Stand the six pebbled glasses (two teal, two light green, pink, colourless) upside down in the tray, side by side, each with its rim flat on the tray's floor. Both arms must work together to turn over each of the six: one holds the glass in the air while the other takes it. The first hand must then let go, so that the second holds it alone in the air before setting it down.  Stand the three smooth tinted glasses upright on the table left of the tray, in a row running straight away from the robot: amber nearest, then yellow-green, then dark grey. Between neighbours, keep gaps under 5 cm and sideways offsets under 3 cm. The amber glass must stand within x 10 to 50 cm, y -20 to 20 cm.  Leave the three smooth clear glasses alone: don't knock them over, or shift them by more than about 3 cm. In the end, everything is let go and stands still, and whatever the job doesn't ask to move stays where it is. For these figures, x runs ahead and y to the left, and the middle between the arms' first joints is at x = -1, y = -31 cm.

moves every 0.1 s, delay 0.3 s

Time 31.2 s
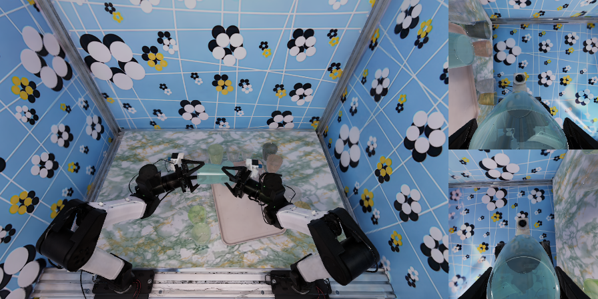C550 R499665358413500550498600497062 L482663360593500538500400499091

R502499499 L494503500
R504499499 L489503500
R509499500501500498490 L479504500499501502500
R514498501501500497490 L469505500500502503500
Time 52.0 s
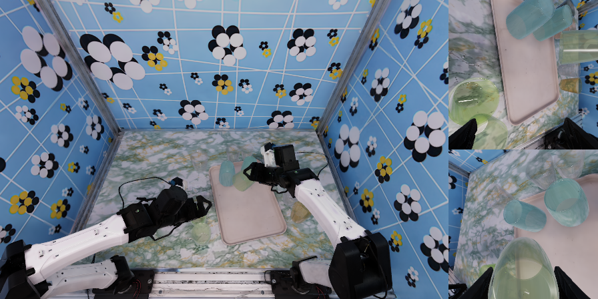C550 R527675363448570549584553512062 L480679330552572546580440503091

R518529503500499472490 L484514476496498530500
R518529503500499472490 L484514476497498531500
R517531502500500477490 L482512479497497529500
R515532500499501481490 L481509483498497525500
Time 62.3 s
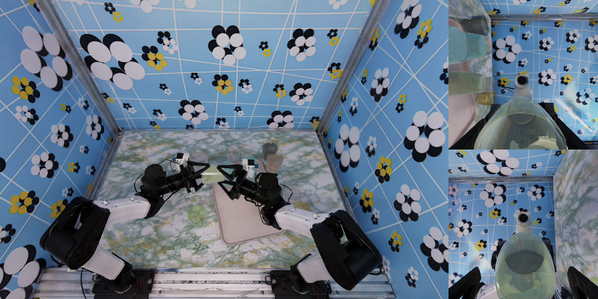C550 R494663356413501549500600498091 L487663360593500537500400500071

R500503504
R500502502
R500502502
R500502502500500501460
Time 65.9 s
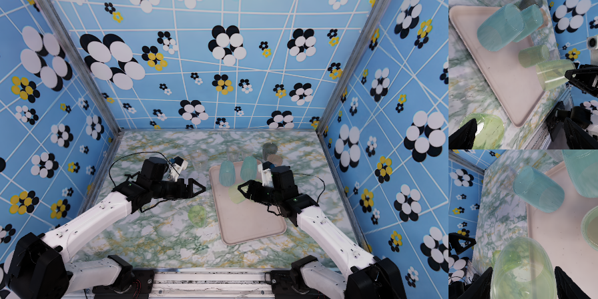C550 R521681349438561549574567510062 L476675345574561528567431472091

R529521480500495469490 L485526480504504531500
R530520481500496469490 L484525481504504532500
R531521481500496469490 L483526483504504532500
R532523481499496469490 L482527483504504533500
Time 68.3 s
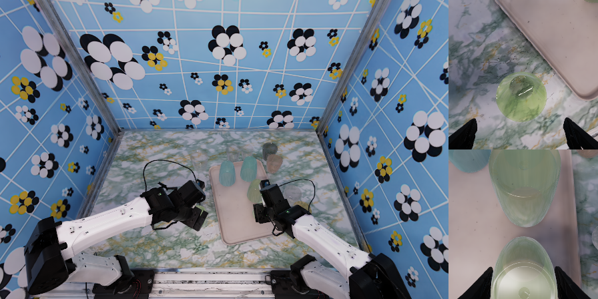C550 R540704341488585551598502520062 L472689330518593533588500452091

R503503495
R502501497
R502501498
hold
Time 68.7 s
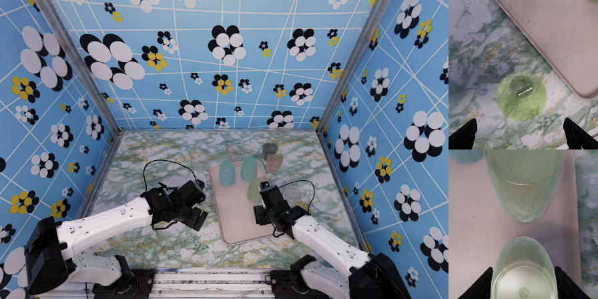C550 R540705339489586549598501521062 L472690330518593533587500451091

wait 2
R500502499 L502503502
R500503499 L502506503
R500503499499500500530 L504515506
R500503499499500500530 L505522509
R500502499499500500527 L506530510
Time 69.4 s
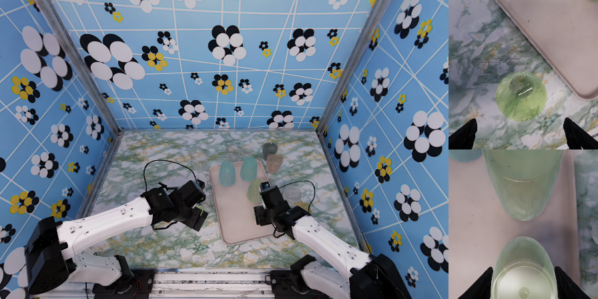C550 R541705339489586549598501520062 L472690330518593532587500451091

L504536510
R499496501 L503535510
R499492500 L503531510
R500481499 L502523508
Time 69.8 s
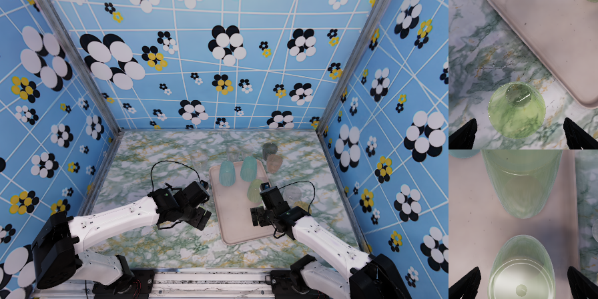C550 R541706338490587548598500520091 L475695332519593533587500450091

R501470499 L501518506
R502457508502501501500 L499512503
R505452514 L497510500
R505465512500501500500 L495509498
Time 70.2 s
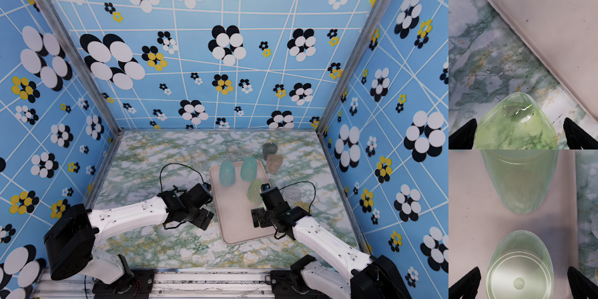C550 R542705337491588546598500520091 L476703335518593533587501451091

R508472516498502500500 L494509497498500500494
R508476520496501500500 L493510496498499501494
R508473526497502500500 L493510496
R507471533499501501500 L495507496
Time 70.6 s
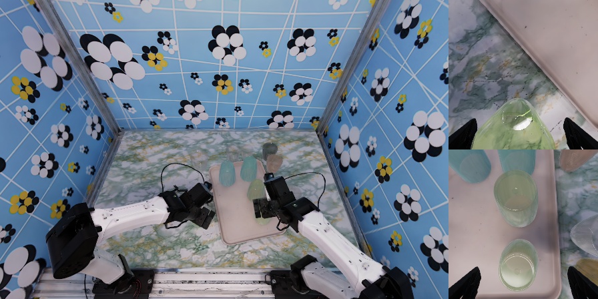C550 R543692341491586550598500518091 L478703336520592535587500450091

R508474535499501501500 L498504498
R509479534
R509483537499501501500 L500501499499500499460
R509487539499501501500 L500500499499500499460
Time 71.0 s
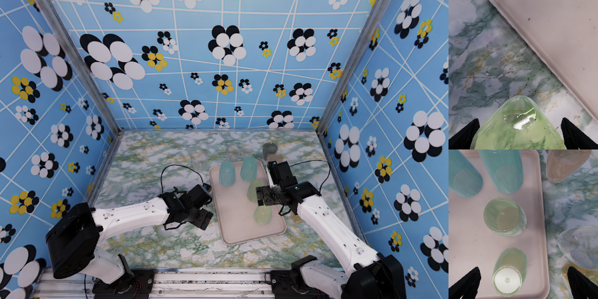C550 R546685349494588547599499514091 L476705336518592534587501451086

R508489540 L500500500499500500460
R509493542499501502500 L500499499500500500460
R510495543500501502500 L500497499500500500460
R510497542500501502500 L500496499
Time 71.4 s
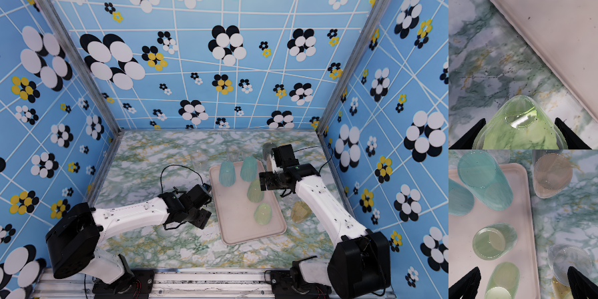C550 R550682361497589545600499510091 L476706336519593533587500451072

R510502542500501502500 L498491500
R509505543501501502500 L497486501
R509506542501501502500 L496482501
R509509543502502502500 L485475507500498500490
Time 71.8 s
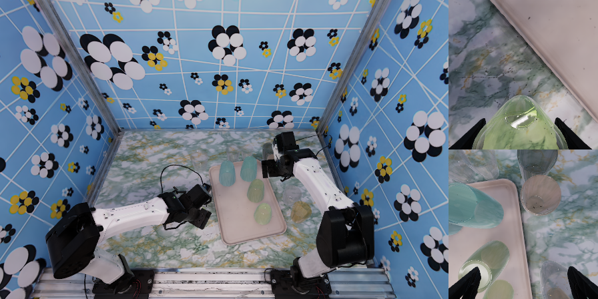C550 R554683373498591542600499506091 L476706336519593533587500451072

R510509545503502502500 L477469514501497499490
R507506538504502502500 L468469521503496498490
R505502530504501502500 L465474522503497499490
R503497522504500502500 L467481519502498499490
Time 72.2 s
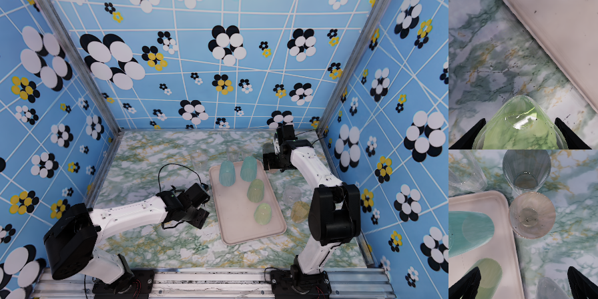C550 R557688384500592538600499503091 L472704336517594531588500453072

R501493518505500502500 L471492514
R502493515505500502500 L477498510501501500490
R501493512504499502500 L482503507
R501494511504499501500 L490500505502502500490
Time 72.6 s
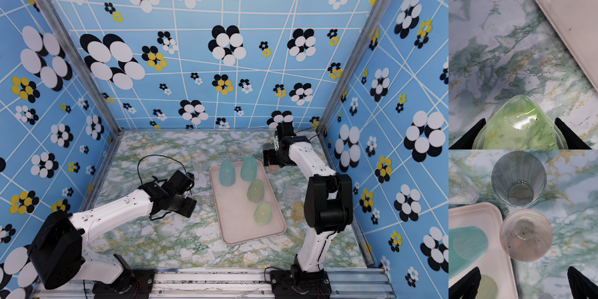C550 R559692390501592538600499502091 L461699344515593534592499461072

R501494511504499501500 L497501505503503499490
R500494511504500502500 L501502505504503499490
R500495510503500502500 L501504504503502499490
R500496507 L501504505503501499490
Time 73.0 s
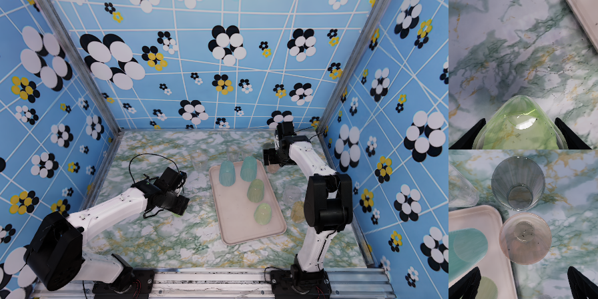C550 R559691391501592539600499502091 L454701345513594532592500462072

R500498503 L501504506503501499490
L501505505503501499490
L502507504
L502505504
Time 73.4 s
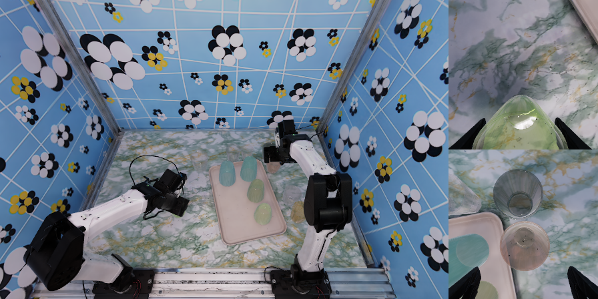C550 R559690393499591541600500502091 L453703345514593533592500461072

L502502505
L502499504
L502499503
L501500503
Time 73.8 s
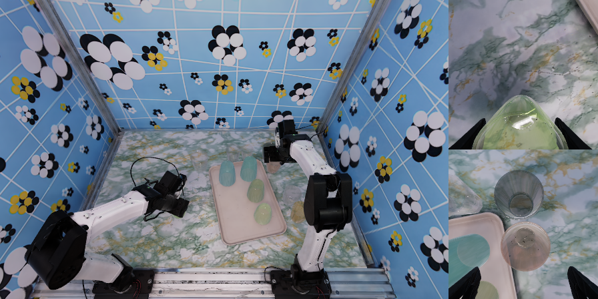C550 R559690394499591542600501502091 L453706346514593534592500461072

L501500502
L501500502
hold
hold
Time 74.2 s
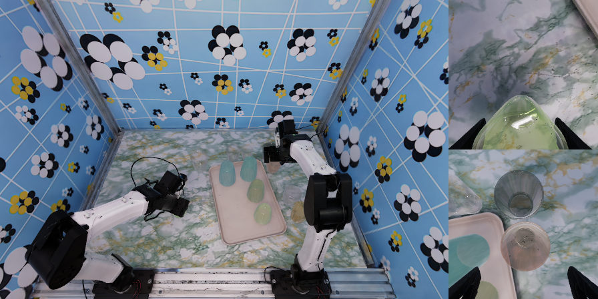C550 R559690394499591542600501502091 L454706346515593535592500461072

hold
hold
R500503501
R500506503 L500502500
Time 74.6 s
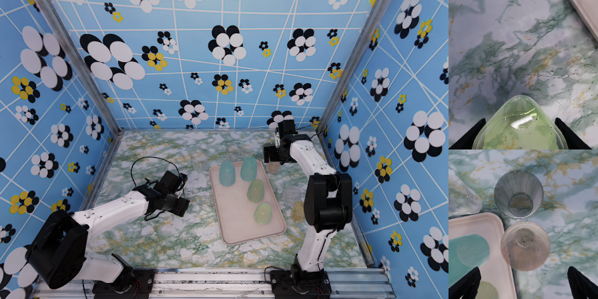C550 R559690394499591542600501502091 L454705347515592535592500460072

R500515507 L500502500499500500521
R500522510 L500502500499500500521
R500528514 L500502500499500500519
R500532515
R500532514 L499494499
R499530512 L499490498
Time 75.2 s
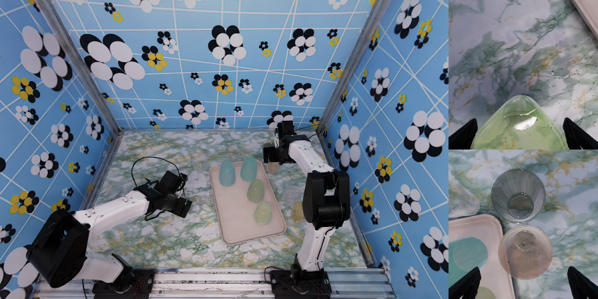C550 R559694395499591541600500502091 L454706347515593535592501460091

R499523508 L498479496500500499500
R500518505 L498468495500499498500
R500513502 L501457497501498492500
R500510499 L503454499501497488500
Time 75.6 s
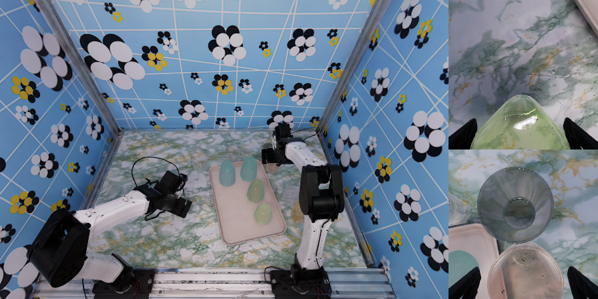C550 R559702400499591541600500502091 L453706346514593534592501460091

R500509497499500500494 L504462498498496483500
R500509496499500500494 L507468498496495479500
R500509496498500500492 L510472499495494476500
R499509495498500500495 L513470500496494473500
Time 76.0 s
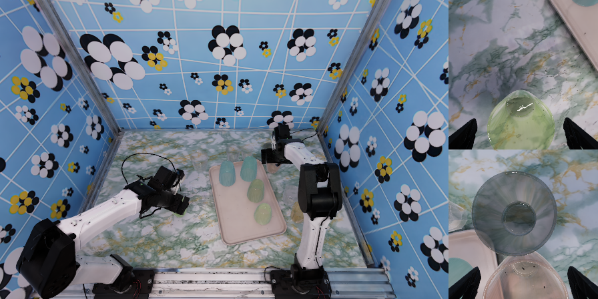C550 R559704402499590543600500502090 L453697346520591536592495461091

R500507496498500500460 L516468502497495472500
R500506497499500500460 L517467503498495470500
R500502498499500500460 L518467504498495470500
R500501497499500500460 L518468503498495470500
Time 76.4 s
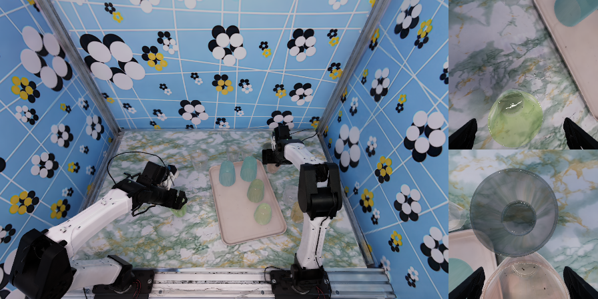C550 R559705402499591542600500502076 L453691346535588533592474469091

R501495494499500500460 L519471502497495469500
R502488491 L519472502497496469500
R503477488499500504490 L520472504498496469500
R504465484499500507490 L521470506499496469500
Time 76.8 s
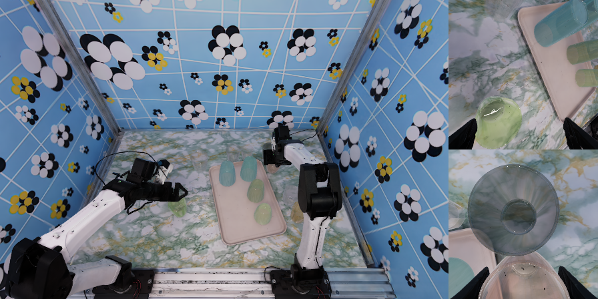C550 R559705401499591542600500502071 L456684349554577534584451478091

R503452485500500513490 L522468508499495469500
R500441490502499518490 L521466509500495468500
R496435496503499523490 L521464510500495468500
R492433498503499526490 L519463510501495468500
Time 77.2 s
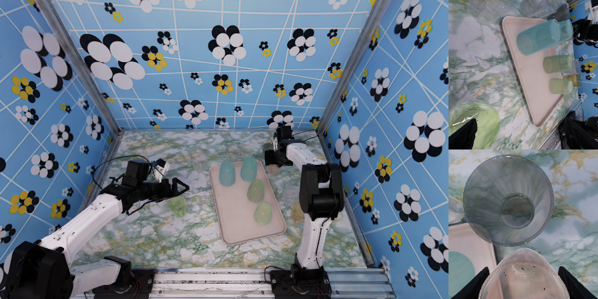C550 R561704399496592539600504501071 L460681350570562536570430487091

R489434495502498528490 L519461511501495468500
R486435492502498529490 L518460511502495468500
R483438490501498530490 L518461511502495468500
R480440488500498531490 L518462511502495468500
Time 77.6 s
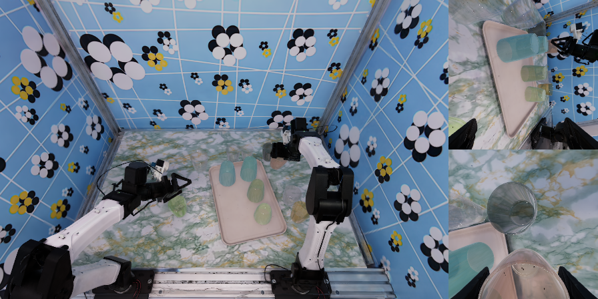C550 R563691399479589540597523499071 L464677353581544540549413496091

R469447482500498532490 L517462510502496470500
R460454477500498532490 L516460509503496472500
R451465471499498530490 L511462507505497478500
R448467470501499527490 L507467505506497483500
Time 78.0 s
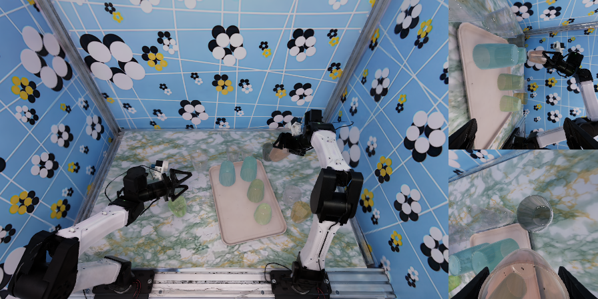C550 R562677399457580542588547500071 L468673356586523546525403503091

R447467474504499525490 L504473503506497488500
R446467478506499523490 L503479502505498491500
R448468480507499523490 L503484500504499494500
R450469482507499523490 L502487500504499496500
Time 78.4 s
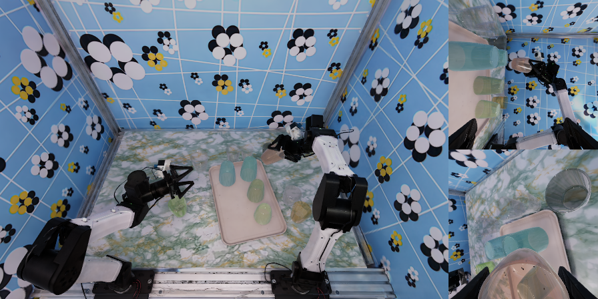C550 R551675390439569538574568494071 L471668358587508549506400504091

R463469489507499518490 L502490499503500497500
R464468490507499518490 L502491499503500498500
R462468488507500518490 L502493499503500498500
R455471480506499520490 L501495499
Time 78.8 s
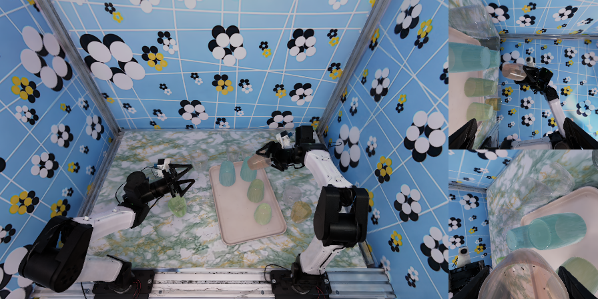C550 R537674382428557539560580493071 L471665358587503549502400503091

R464470485507498517490 L500496500
R465467488508499517490
R464466489509500518490
R456468482508499520490
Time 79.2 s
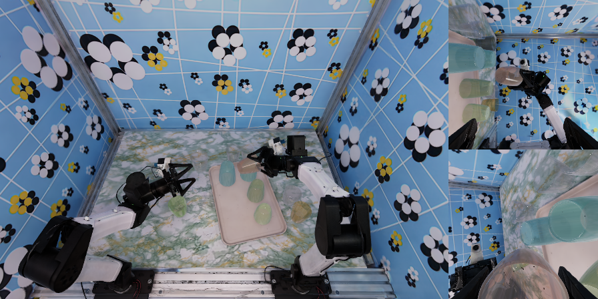C550 R527674377421547540548587492071 L472663358587500549500400500091

R466468487508499516490
R468465490509501517490
R467464490509502518490
R463467486509502519490
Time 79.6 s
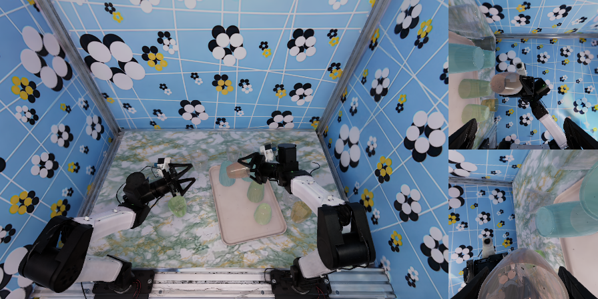C550 R516674371415536539535593491071 L472663358587500549500400500091

R470467490509501517490
R476464495510503516490
R480465497509504515490
R479471495508503513490
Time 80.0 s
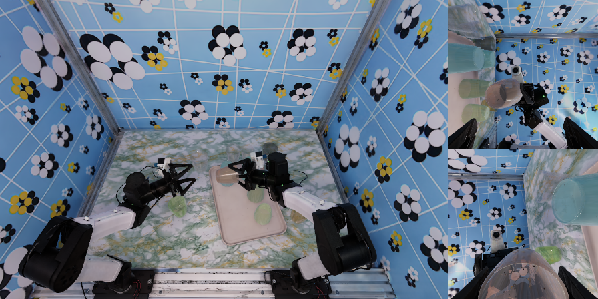C550 R506673365411525538523597490071 L472663358587500549500400500091

R482476495506502512490
R486478498506503510490
R488478499506502509490
R489478498506502508490
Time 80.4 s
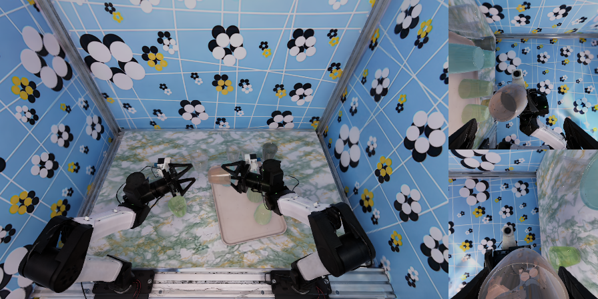C550 R499670362410514540512599493071 L472663358587500549500400500091

R490480498506502508490
R490482497506502508490
R490482497506502507490
R492481499506501506490
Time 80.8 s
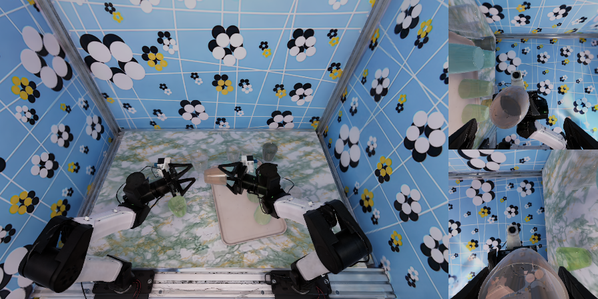C550 R496669361409509541507600493071 L472663358587500549500400500091

R495480500506501506490
R497481501506501505490
R497483501505501504490
R497483500505501504490
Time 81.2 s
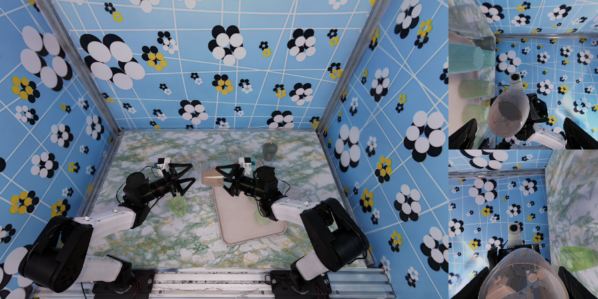C550 R494669360409506541504600493071 L472663358587500549500400500091

R497484500505501504490
R498485500505501503490
R499488500504501502490
R500491501503500501490
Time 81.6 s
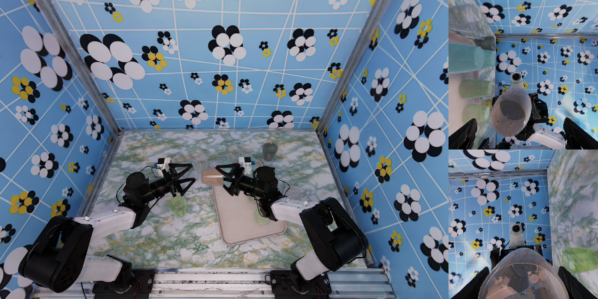C550 R493668360409504542502600494071 L472663358587500549500400500091

R500492500
R500493500
R500493500
R500494500
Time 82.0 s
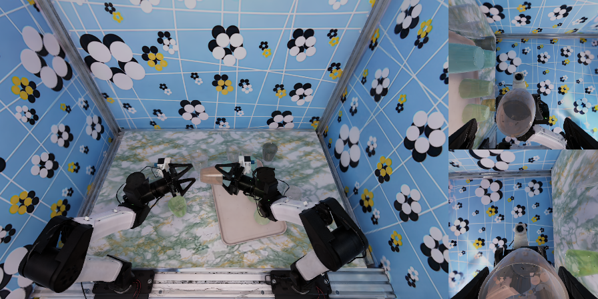C550 R493666360410502543501600496071 L472663358587500549500400500091

R500494501
R500496501
hold
hold
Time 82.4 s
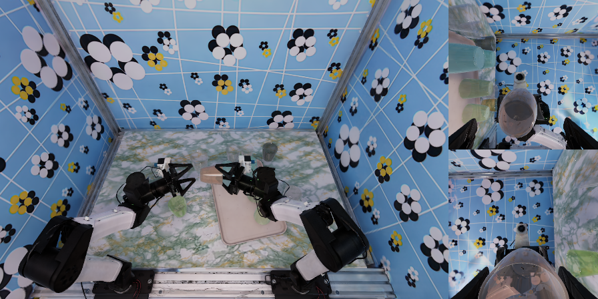C550 R493665360410501543500600497071 L472663358587500549500400500091

hold
R500502500
hold
hold
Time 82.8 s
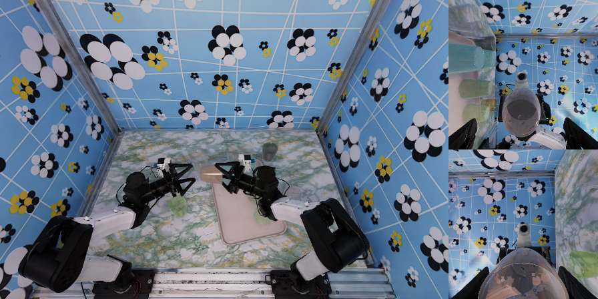C550 R493664360410500543500600499071 L472663358587500549500400500091

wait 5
L504500499
L508501499
L517501499500500499500
L524501500
L527501502
L527499504
L519498506501497498500
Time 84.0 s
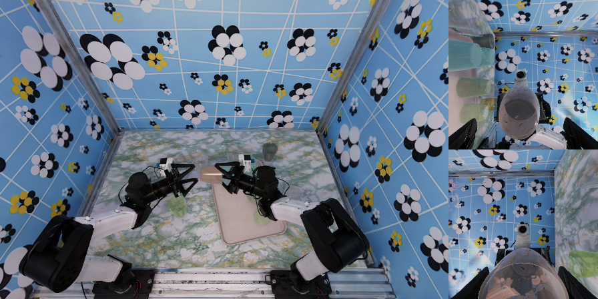C550 R493664360409501542500600498071 L476663357588500548500400500091

L513499506501497498500
L505499505500497498485
L502498504501497498485
L500497503501498498491
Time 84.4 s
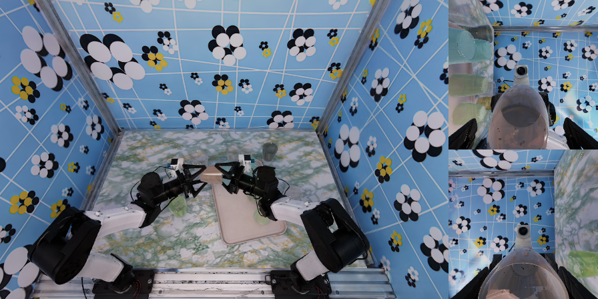C550 R493664360409501542500600498071 L485663357589500546500400501091

L500497502
L500498502
L500498502
L500499501500499499460
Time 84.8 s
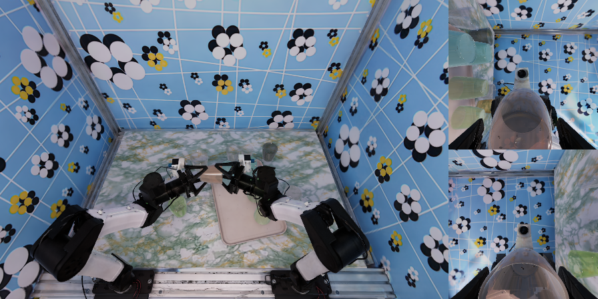C550 R493664360409501542500600498071 L485664358587500548500400500077

L500499501500500499460
L500499500500500499460
L500499500500500499460
L500499500500500499460
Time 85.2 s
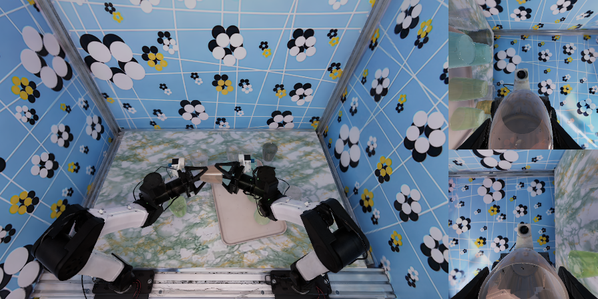C550 R493664360409501542500600498071 L485663358587500549499400500061

R500501500499501500522
R500501500499501500522
R500500500500501501520
hold
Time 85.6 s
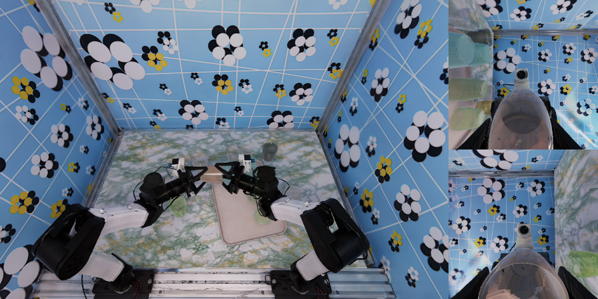C550 R493664360409501542500600499071 L485664358587499549499400500061

hold
hold
R505501499 L498501499
R509501499 L496502499
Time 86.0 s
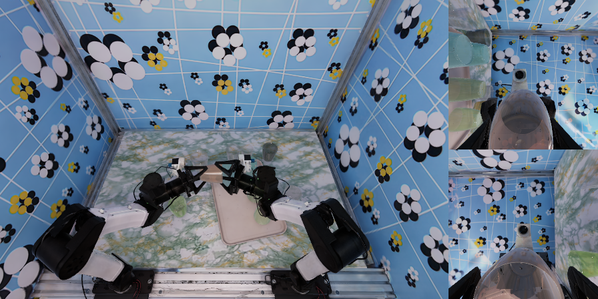C550 R493664360409501543500600499091 L485663358587498549498400500061

R522503498499500499500 L492502499500500502490
R532504497499499498500 L489503498501501503490
R542505496500498493500 L490507499502502508490
R543509492499496489500 L494511497503503513490
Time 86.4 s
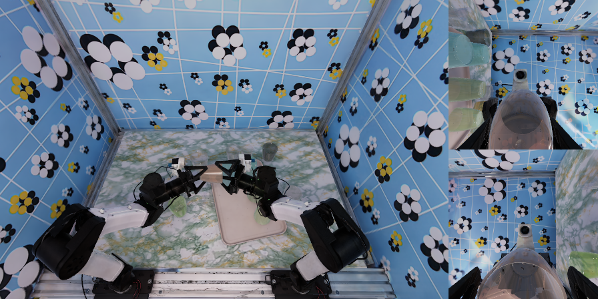C550 R493664361410500543499600499091 L485663358587498549498400500061

R541516488499495482500 L504515494504506520490
R537524486497493477500 L511516494505507524490
R534528485496492473500 L515517495506508527490
R534528486496492472500 L516522494506508529490
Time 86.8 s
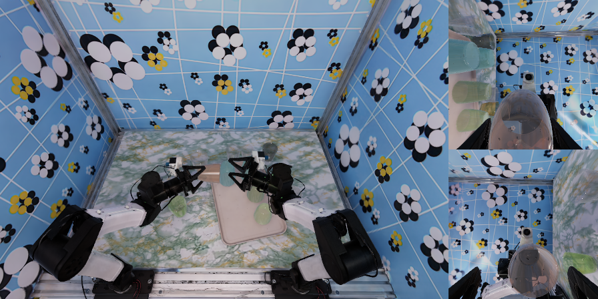C550 R507661362411502546504600502091 L483665359587503550504400499061

R535530483495492471500 L515527494506508530490
R536532479494492471500 L512529495506507531490
R536532477494491471500 L511531496505506532490
R537530475494491472500 L511535496504506532490
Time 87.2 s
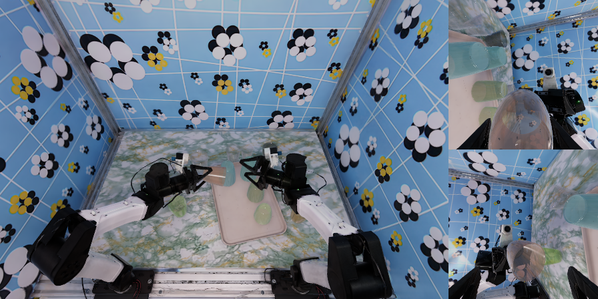C550 R519663362414522545528596506091 L488667359587519545526404490061

R538530476494492472500 L510537496504505533490
R538532477493493472500 L509536496504505533490
R538531477492494472500 L507534497504505533490
R539528478493494472500 L506532497505505533490
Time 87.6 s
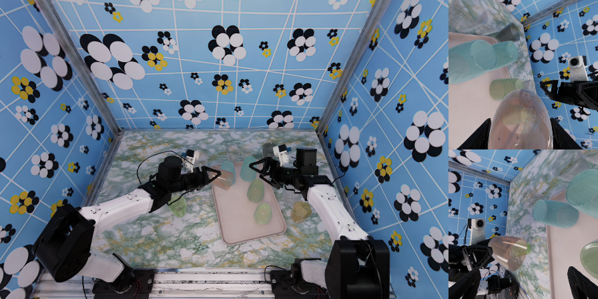C550 R531667361422544543553584509091 L494671359583538542549415480061

R540526478493494472500 L505532497505505533490
R541524479494494473500 L504532496505505533490
R540524479493494473500 L503532497504505533490
R540523480493495473500 L501530497504505533490
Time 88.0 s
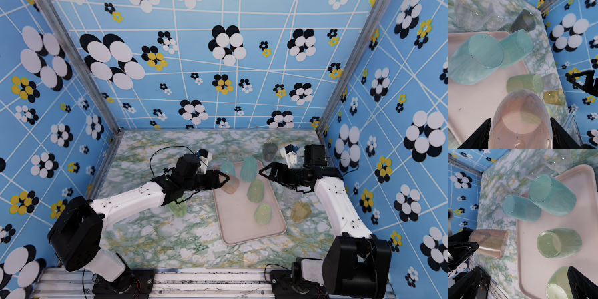C550 R543672359436565542574566511091 L500678359572556541568433472061

R539524481494495474500 L500530497505505534490
R539525482494496474500 L499529496505505534490
R537528483494496474500 L498530496504505534490
R534531483494496474500 L497529497504505534490
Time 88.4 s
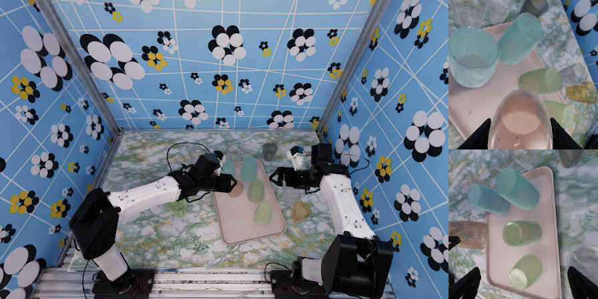C550 R555676357455580541589543514091 L507684360558571541581455463061

R524527483494497482500 L490524497502503526490
R521524485495498484500 L487526496502502523490
R518520488497498486500 L484528495501501520490
R515518488497498488500 L488525497501501517490
